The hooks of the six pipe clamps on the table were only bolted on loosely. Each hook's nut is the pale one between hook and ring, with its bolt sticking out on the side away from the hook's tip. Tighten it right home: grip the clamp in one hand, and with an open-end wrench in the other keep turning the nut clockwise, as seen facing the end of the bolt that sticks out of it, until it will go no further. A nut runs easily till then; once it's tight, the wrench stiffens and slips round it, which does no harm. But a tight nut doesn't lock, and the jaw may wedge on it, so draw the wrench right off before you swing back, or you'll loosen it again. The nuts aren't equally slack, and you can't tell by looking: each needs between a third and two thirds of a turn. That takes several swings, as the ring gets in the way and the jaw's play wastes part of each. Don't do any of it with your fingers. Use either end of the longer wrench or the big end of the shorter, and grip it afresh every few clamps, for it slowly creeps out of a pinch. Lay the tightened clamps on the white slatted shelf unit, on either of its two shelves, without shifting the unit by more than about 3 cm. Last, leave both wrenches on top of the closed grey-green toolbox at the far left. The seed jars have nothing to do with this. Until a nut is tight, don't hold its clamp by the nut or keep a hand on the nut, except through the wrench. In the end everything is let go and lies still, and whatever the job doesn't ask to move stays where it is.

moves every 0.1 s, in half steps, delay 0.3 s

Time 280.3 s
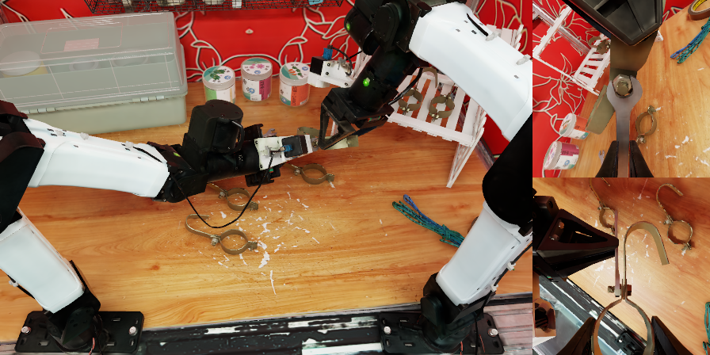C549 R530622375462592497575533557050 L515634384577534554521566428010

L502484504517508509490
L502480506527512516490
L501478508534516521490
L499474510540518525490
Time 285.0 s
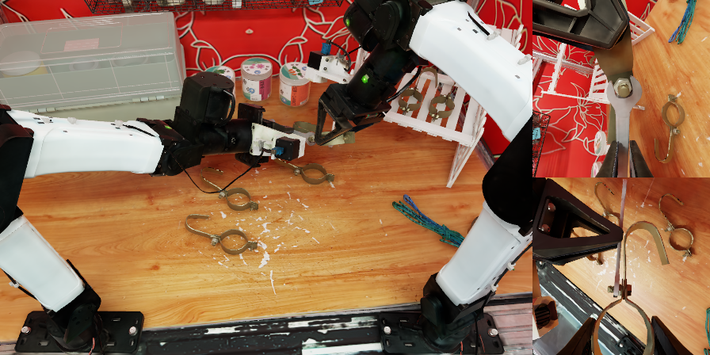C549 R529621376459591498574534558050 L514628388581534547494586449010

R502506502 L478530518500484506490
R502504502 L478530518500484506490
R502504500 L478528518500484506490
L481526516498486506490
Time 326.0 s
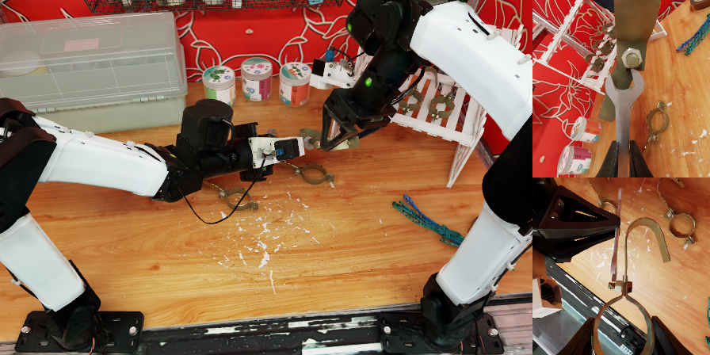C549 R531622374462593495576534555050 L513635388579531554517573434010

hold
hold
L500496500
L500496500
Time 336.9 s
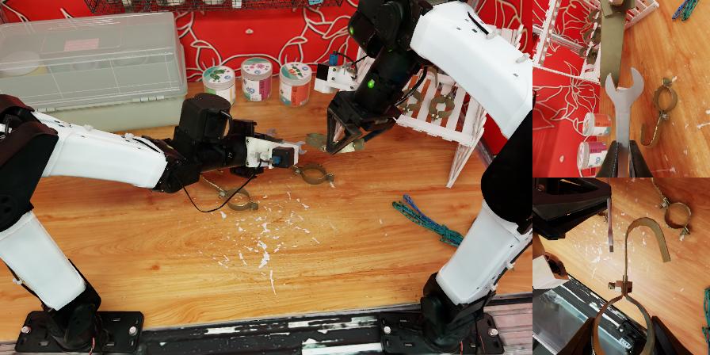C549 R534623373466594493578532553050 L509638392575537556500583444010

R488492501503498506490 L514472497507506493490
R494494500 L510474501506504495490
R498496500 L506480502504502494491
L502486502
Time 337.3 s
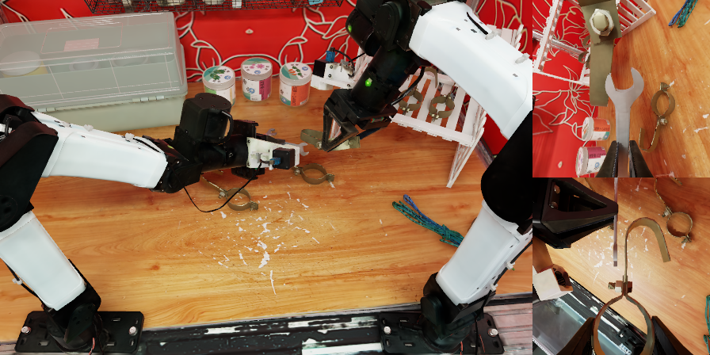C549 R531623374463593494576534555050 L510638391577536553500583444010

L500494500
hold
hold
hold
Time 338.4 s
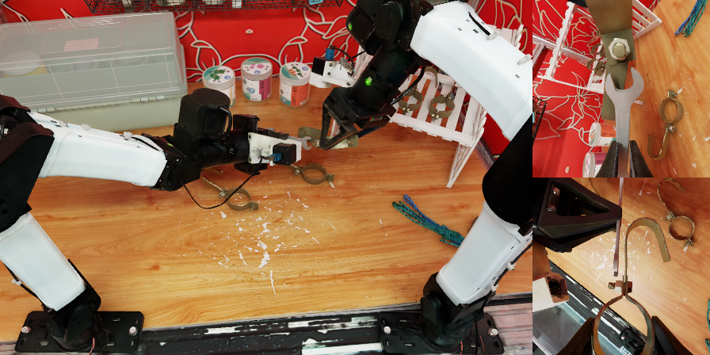C549 R531622374461592495576535556050 L512633391579531552502585447010

L494518500488492499490
L492516499492494501490
L492516501492494501490
L492514501494494502490
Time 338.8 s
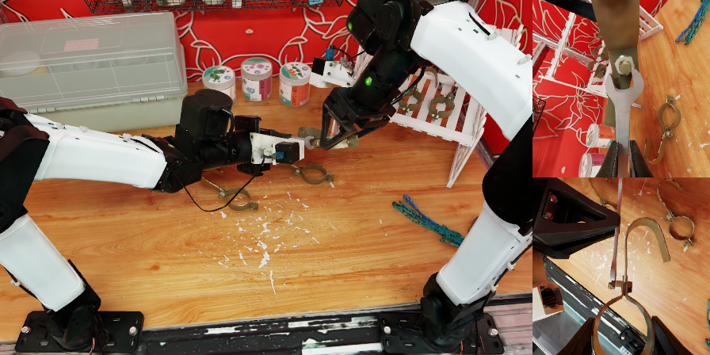C549 R531622374461592495576535556050 L513632389579531552505583444010

L492514501494494502490
L494514502496496502490
L494512500
L494512500
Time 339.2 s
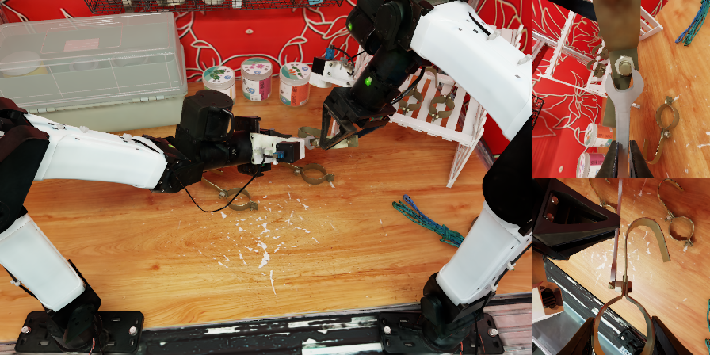C549 R531622374461592495576534556050 L513633389579531552506582442010

L494510500
L496508500
hold
hold
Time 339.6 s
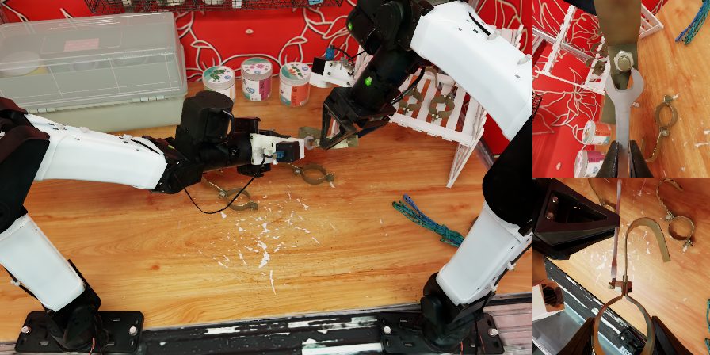C549 R531622374462592496576534555050 L512634389578532553507581441010

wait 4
L502500496
L502500496
hold
hold
hold
L506494498
L512490497504502502490
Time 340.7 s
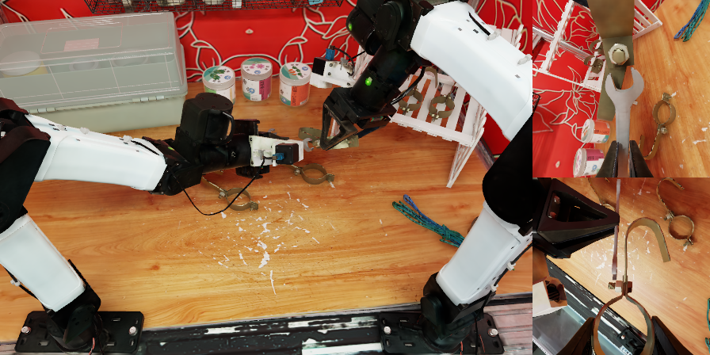C549 R531622374462592495576534555050 L512634389578533553506581441010

L512488497
L510486499
L508486505496496498490
L505484506493494493490
L505482506489492491490
L505482508485490489490
L505482508496494496490
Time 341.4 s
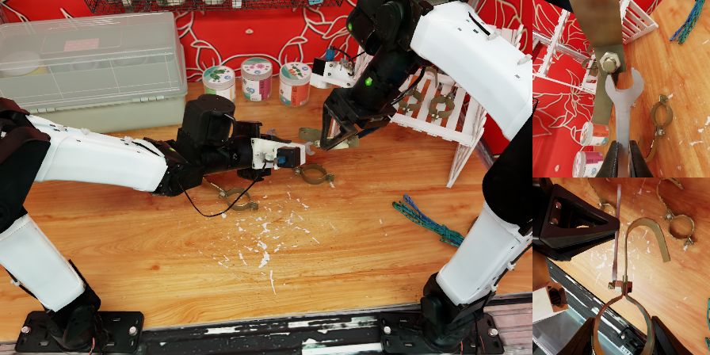C549 R531622374462592495576534555050 L513635388578534552504581441010

L505480508508498503490
L505480508517502507490
L503482510523506512490
L505480510512500505490
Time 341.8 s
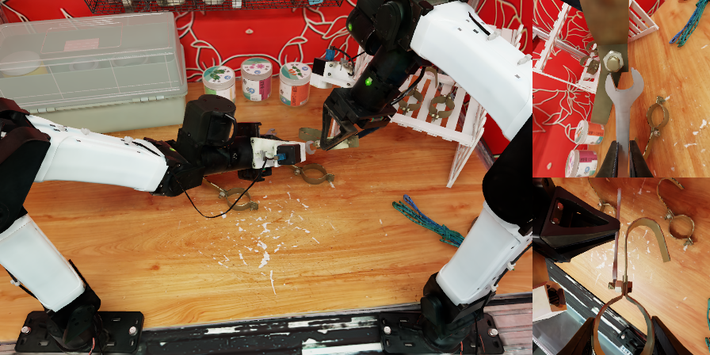C549 R531622374462592495576534555050 L513635387578535552507578438010

L505478508500496496490
L507478509489492489490
L505478508483490485491
L507476509493494491491
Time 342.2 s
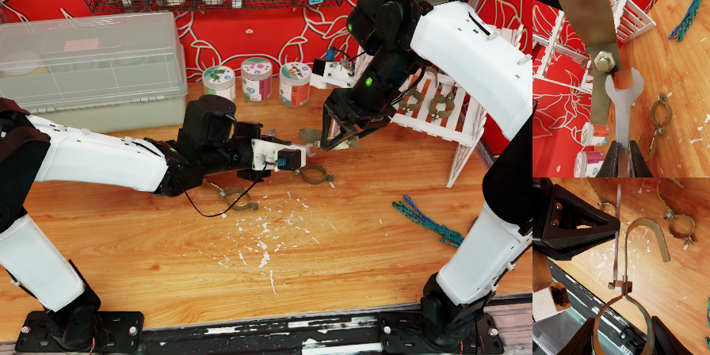C549 R531622374462592495576534555050 L513635387578535552502582443010

L509474507504498498491
L509474507508500501490
L507476507508498501490
L508478505
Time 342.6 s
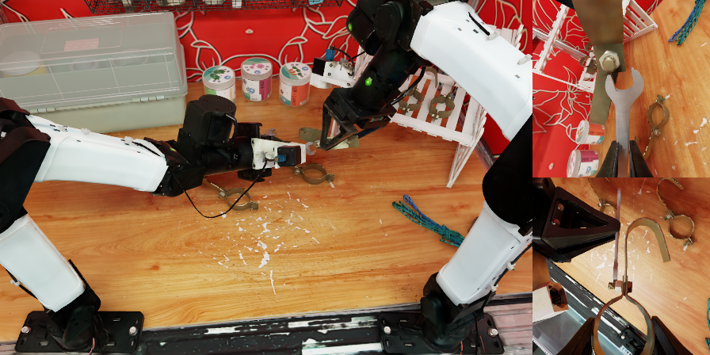C549 R531622374462592495576534555050 L513636387578535552506579439010

L508478505
L508478505
L508478505
L508478505
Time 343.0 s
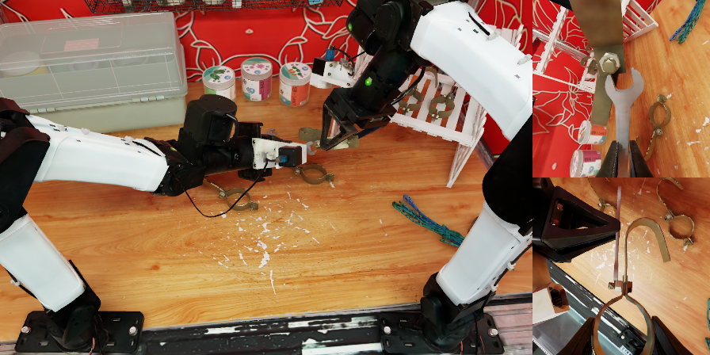C549 R531622374462592495576534555050 L513635387578535553505580440010

L506482502
L504486500
L500496502
L498502504
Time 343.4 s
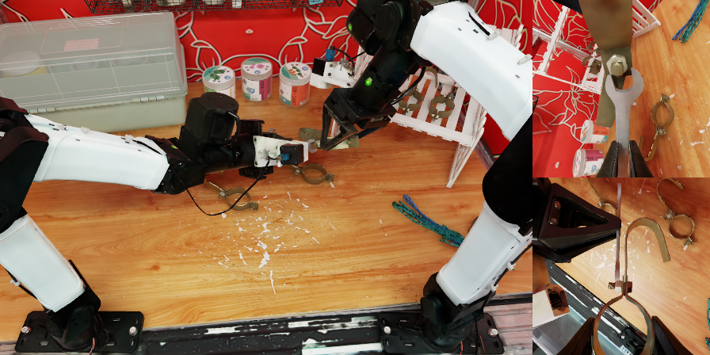C549 R531622374462592495576534555050 L514634388577534554505581441010

L498504504
L498502504
L500502502
hold
L502502498496500498490
L502502498494498496490
L506500497492498495490
L508500495492498495490
L506492500504502502490
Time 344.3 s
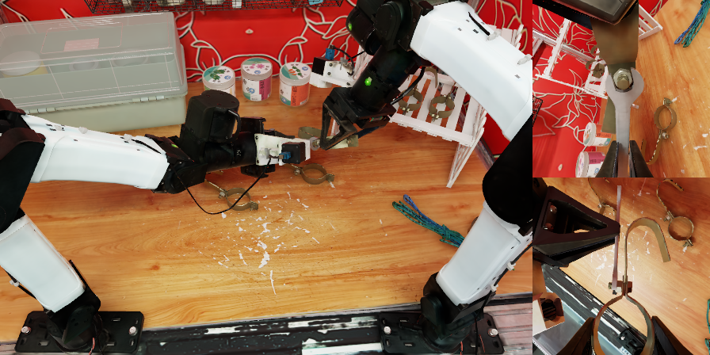C549 R531622374462592496576534555050 L514632388578533553506581442010

L506486504517506511490
L503480508529510518490
L503474512536514523490
L503476510534514521490
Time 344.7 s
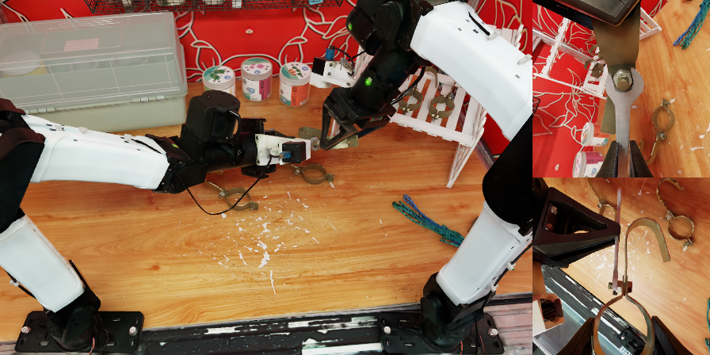C549 R531622374462592495576534555050 L515632387578534553505580441010

L505476506533514519490
L506482502525510512490
L504486500517508507490
L504488500512506503491
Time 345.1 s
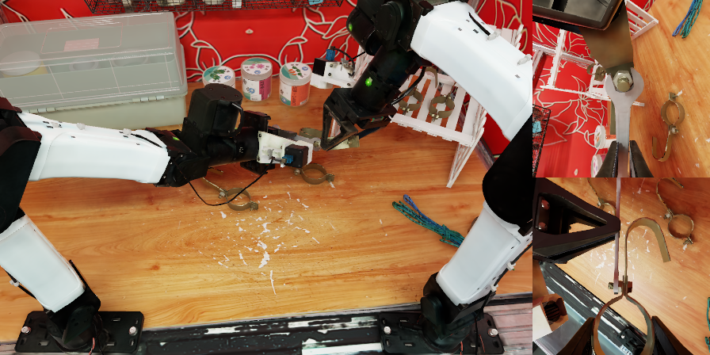C549 R531622374462592495576534555050 L515630388577535553494587451010

L502490500508504503491
L504492498506504500491
L504492498506504500491
L502492498
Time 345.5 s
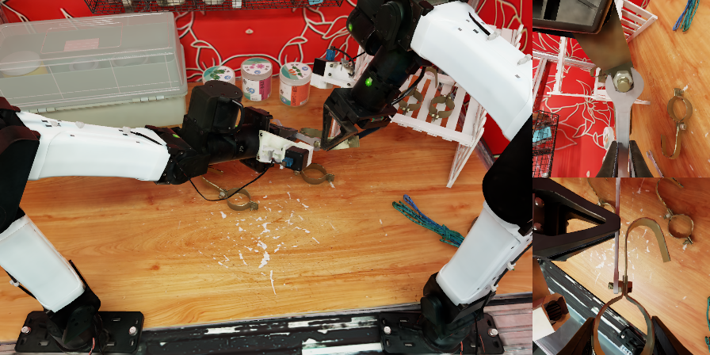C549 R531622374462592495576534555050 L515629389577534554490590457010

L502494498
L502494498
L502494498
L502496498
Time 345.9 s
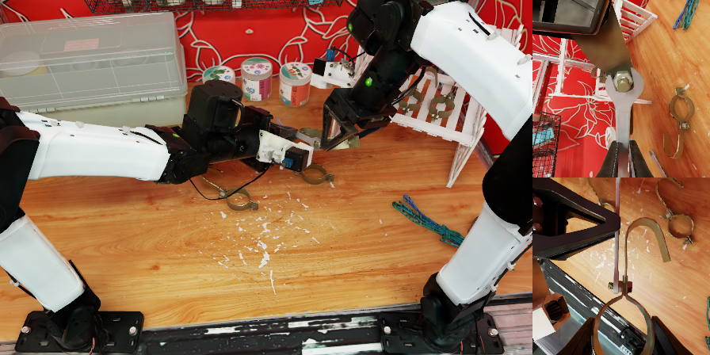C549 R531622374462592495576534555050 L515629389577534554489591459010

L502496498
L502496498
L502496498
L502496498
L502496498
L502496498
L502496498
L502496498
L500500498494498496490
L498504498489496491490
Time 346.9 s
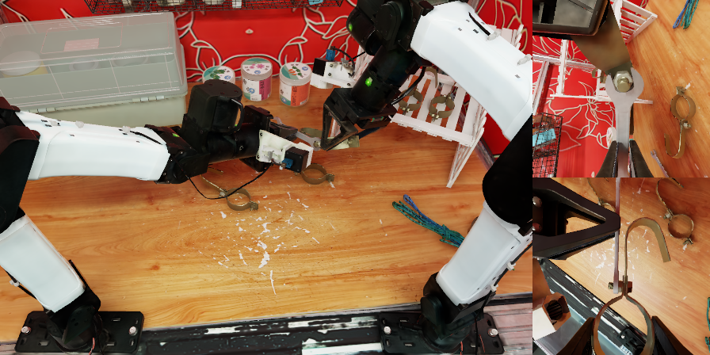C549 R531622374462592495576534555050 L515629389577534554488591460010

L496512498481492486490
L494520498473490482490
L490520501477490484491
L487522507483492487490
L485520509497488484490
L481522510506482480490
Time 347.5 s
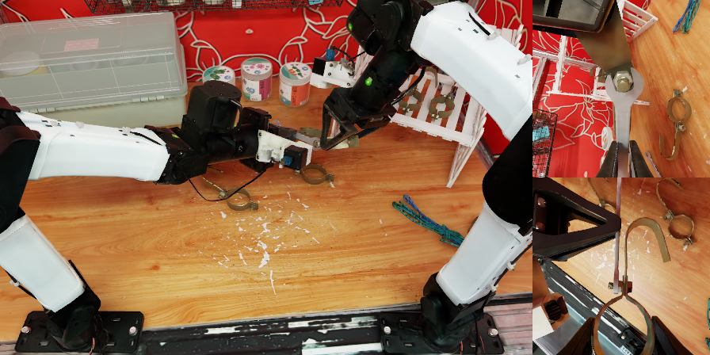C549 R531622374462592495576535555050 L515630389578534553492589454010

R504502498 L479524510512478481490
R508502501 L480526518498488496490
R512502499498504496490 L482530523485500513490
R512504497497504494490 L488532521474512524490
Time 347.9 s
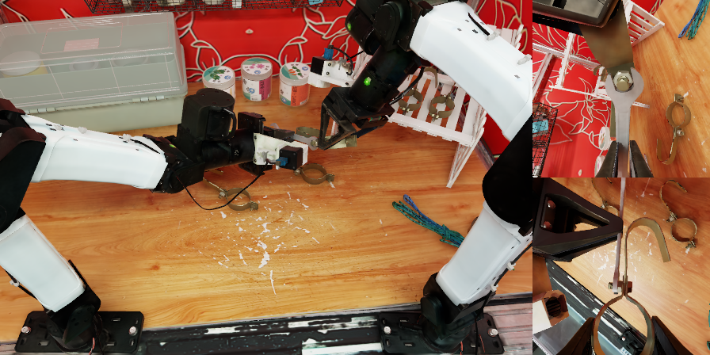C549 R530622374460592495575535556050 L514630389579527555501589454010

R510504497497504494490 L491534517467520533490
R510504495497504494490 L489534511482504519490
R513506491495502494490 L487536507498486502490
R511508489495500494490 L488538505502482498490
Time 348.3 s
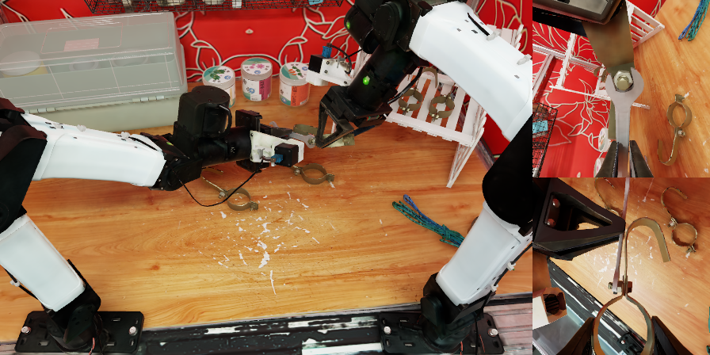C549 R529621375459591497574535557050 L513630390581530550498587451010

R509508491494500496490 L483536509500480500490
R506506497 L481534514498482504490
R504504500 L481534516496484506490
R504504500 L481534516496484506490
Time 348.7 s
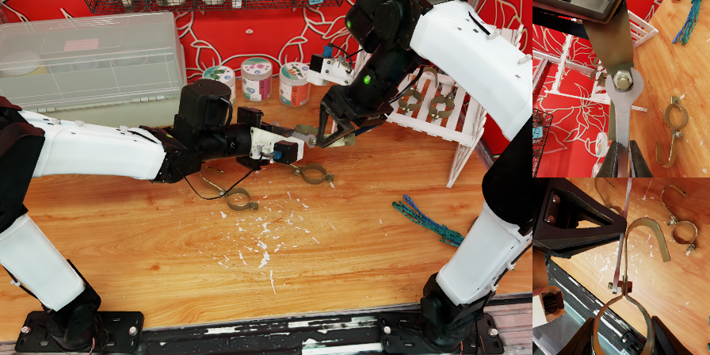C549 R529621374459591496574536556050 L514629389582531547496587450010

R504504500 L481534516494484505490
R504504502 L483532515494486505490
R504502502 L483530515493488507490
R504500500 L485528515495488508490
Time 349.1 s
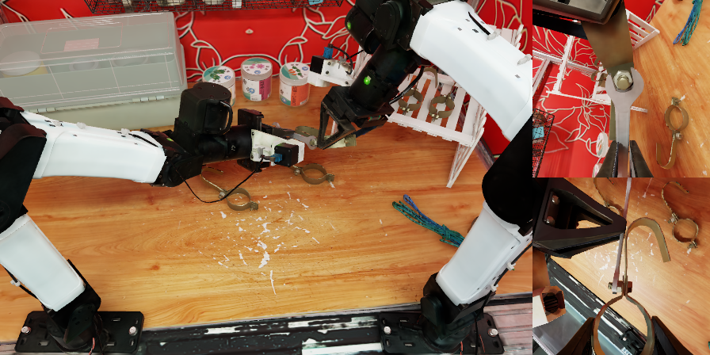C549 R530621374460591495575536556050 L514630389582529548497587451010

R506500498 L487526513495490508490
R504498496 L487524511495492508490
R504498494 L487524509495494508490
R505498492 L489522507495494508490
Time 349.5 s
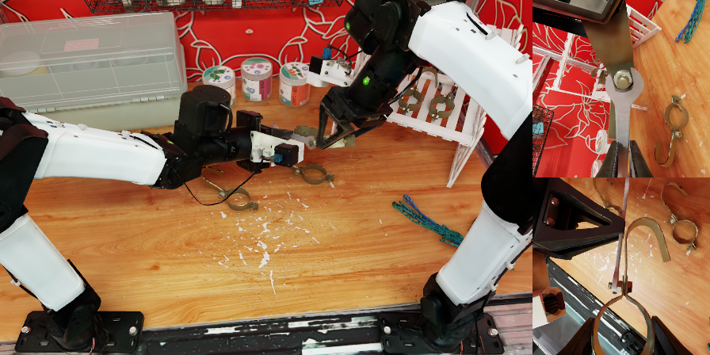C549 R529622375460591495574536556050 L514630389581529550499587451010

R505498492 L490522505495494508490
R505498492 L490522505495496508490
R503498492 L490520505495496508490
R503498492 L490520505495496508490
R503498492 L490520503495496508490
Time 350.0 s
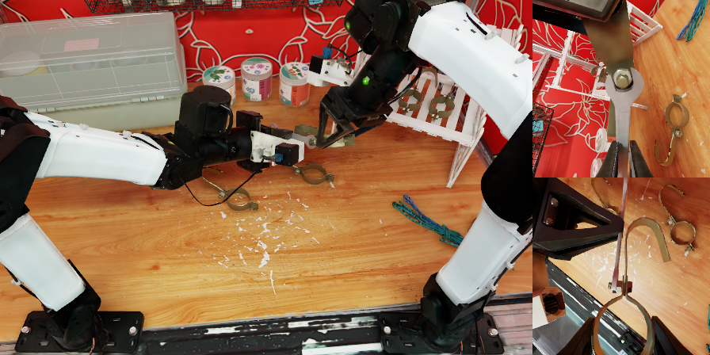C549 R529622375460592496575535556050 L514631390581529551500587451010

R503498490 L492518503495496508490
R503498490 L492518503498498506490
R503498492 L492518503498498506490
R503496492 L492516503498498506490
R501496492 L492516503498498506490
R501496492 L492516503498498506490
R500496494 L492516503498498506491
R500496494 L492514503498498506491
R500496494 L492514503498498506491
R496496500 L496504504
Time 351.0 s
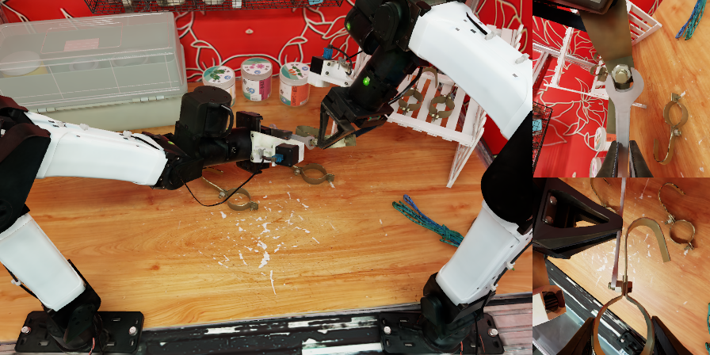C549 R530622375461592496575535556050 L513631390580530551499587450010

R478492526513500509490 L526472480505514490490
R470494542519500512490 L541456469509520485490
R470496546521500512490 L540456471509520485490
R472496544519500512490 L534458479507518485490
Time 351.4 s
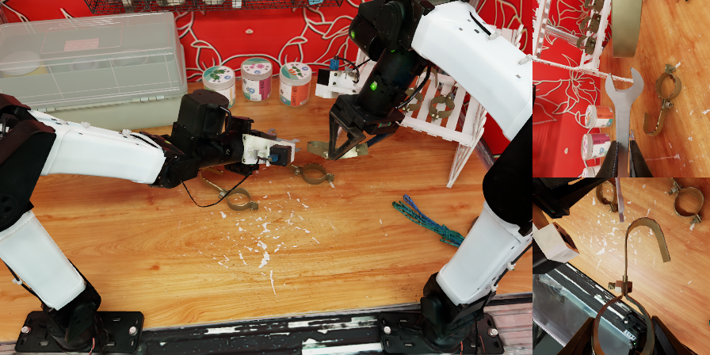C549 R534623368466593487578535552050 L506639395570540559497584446010

R475496540517500511490 L521464486505514486490
R479496532513500509490 L513470493505510490490
R482496525511500507490 L508476497502506494490
R487498517507500507490 L504482498
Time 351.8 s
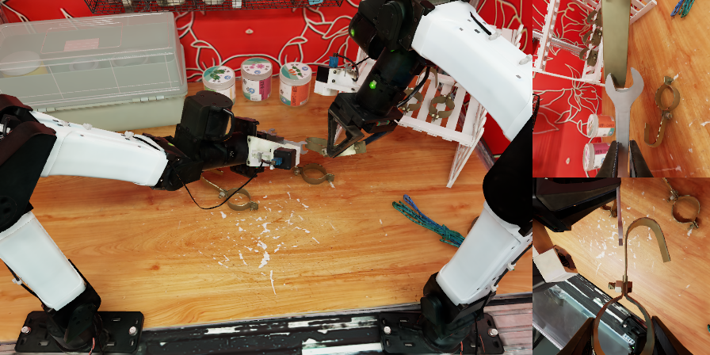C549 R533622370465593490577535553050 L510637392575537555497585448010

R489498509 L502486502
R494500503 L500490504
L500496504
hold
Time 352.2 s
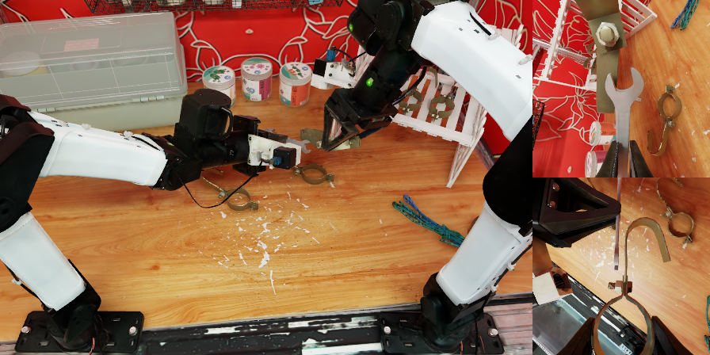C549 R531622374462592495576534555050 L511635391578534552497586449010

hold
L498504500
L498504500
R512498503500504498490 L492504497
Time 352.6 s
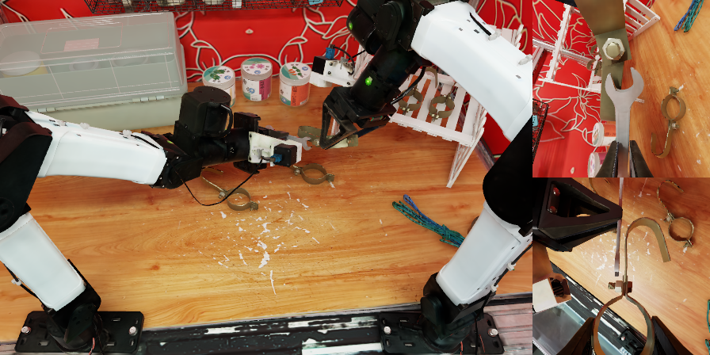C549 R531622374461592496576535556050 L512633391579533553498586449010

R519496508502508496490 L486500497
R544484522511518493490 L469494489498496500490
R565474533517528491490 L451492482494496498490
R585466543523536488490 L430494478488492497490
R591458546529538486490 L416502475480490496490
R577460538527532486490 L428514476478490498490
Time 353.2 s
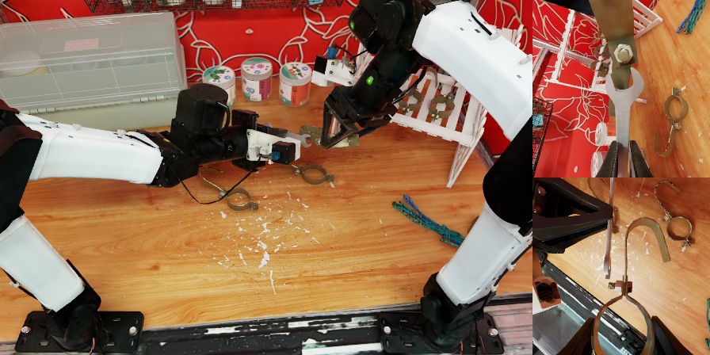C549 R532622375461592497578534553050 L510630390579531553500587451010

R577460542529532486490 L434520475474492498491
R580460547529536486490 L438526477472492498490
R575464544527532486490 L445534479472492498490
R578458547529534486490 L457536482474494500490
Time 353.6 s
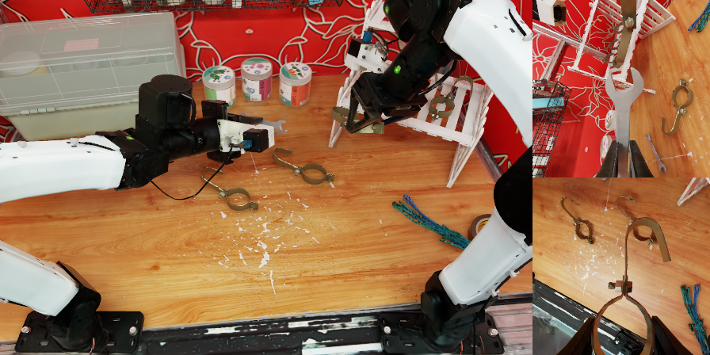C549 R544617381466593512587526542050 L499622388577527558507586450010

R582454549531536485490 L471538484476496500490
R577458544529534486490 L479542486478498502490
R580454547531536485490 L485542489482498503490
R584452549533538485490 L491542491486500503490
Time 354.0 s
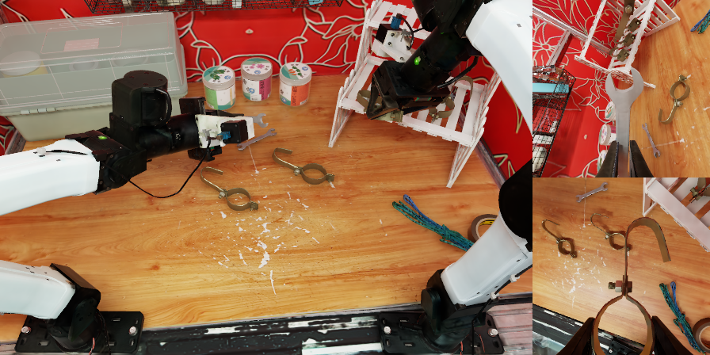C549 R553614386473593525593519530050 L491619387576527559513583446010

R577454544531534485490 L493542493488500503490
R582450547533536485490 L492540495488500505490
R586446549534538483490 L494538496490500503490
R578448547531536485490 L496532496492500503490
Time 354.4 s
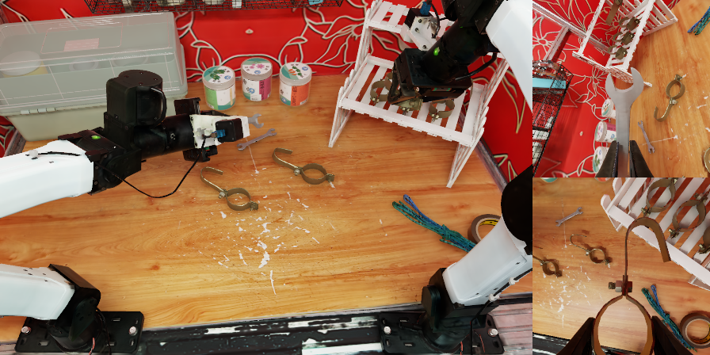C549 R563611391482591537598513516050 L489619386575529559514581443010

R584444549533538485490 L498522498494500502490
R588444549535540485490 L500510500
R585446545531536485490 L500504502
R586444549534538483490 L502504502
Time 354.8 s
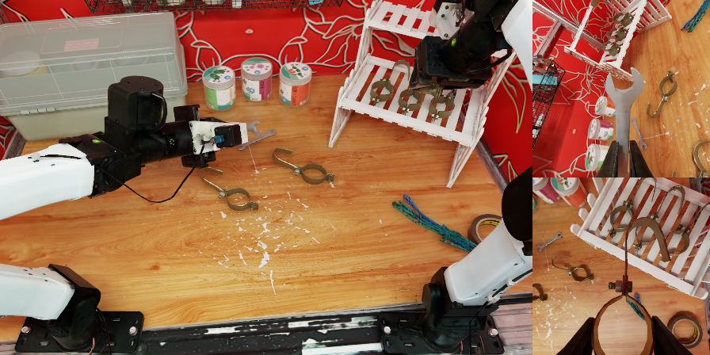C549 R573607397492588548600507502050 L489623385575532558513579440010

R590440552534540483490 L502504502
R582446549531536485490
R583454561529534484490
R582462573527532486490
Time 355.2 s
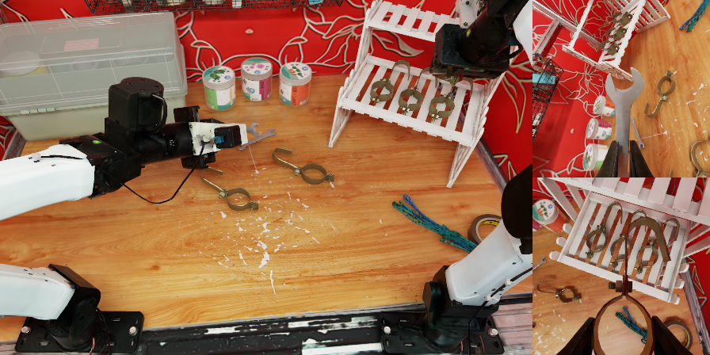C549 R582603402504582556599504488050 L489624385575533558513578439010

R575468568523528486490
R572472576521526488490
R568472582521522488490
R566470582521520488490
